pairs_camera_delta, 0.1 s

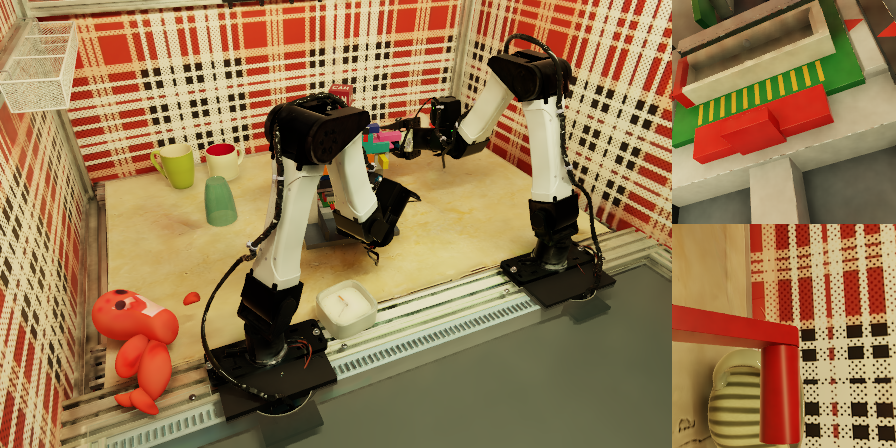R 134 -234 1240, -80 -15 58, -7 -94 -34, 46. L 32 -8 1063, -28 -13 95, 92 26 31, 28. Camera 640, 0 -82 -58

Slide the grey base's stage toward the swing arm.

R: position x=+0 y=+0 z=+0 rotation rx=+0.1 ry=+0.1 rz=+0.0 grip=+1 | L: position x=+0 y=-3 z=+2 rotation rx=+0.6 ry=-0.7 rz=+0.1 grip=+1
